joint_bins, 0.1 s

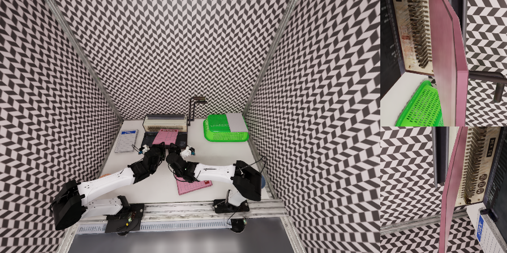R joints 65 88 53 15 46 109, 288 28 222, 93 28 -25, -26 -1 -97, 30. L joints -51 71 41 9 -38 -104, 313 86 220, 94 -18 -30, 30 -4 95, 2. Camera -126 -61 883, 65 -3 -76, -5 -100 0

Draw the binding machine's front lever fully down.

121 112 119 124 120 111 84 142 122 116 133 142 132 0
